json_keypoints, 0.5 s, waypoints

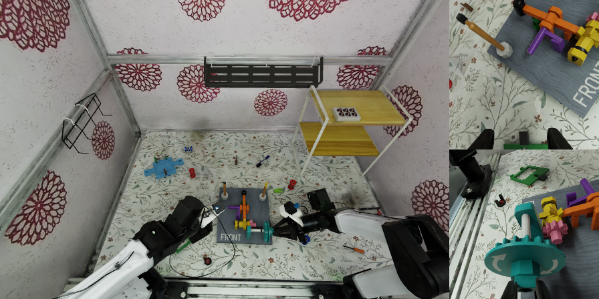R 186 -96 81, -10 92 -38, 95 -2 -30, 18. L 210 154 139, 56 -34 -75, -78 -52 -35, 44. Camera -74 76 833, 65 2 -76, 2 -100 -1
{"right": {"points": [198.9, -206.0, 127.2, 168.5, -95.5, 86.9, 204.5, -96.2, 75.4]}, "left": {"points": [142.4, 194.4, 229.2, 184.9, 137.1, 127.6, 234.7, 170.2, 149.7]}}

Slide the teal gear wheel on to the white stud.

{"right": {"points": [197.8, -202.9, 126.7, 176.5, -92.3, 84.3, 195.4, -92.9, 77.8]}, "left": {"points": [142.4, 194.5, 229.2, 185.4, 137.4, 127.8, 234.3, 170.0, 149.5]}}
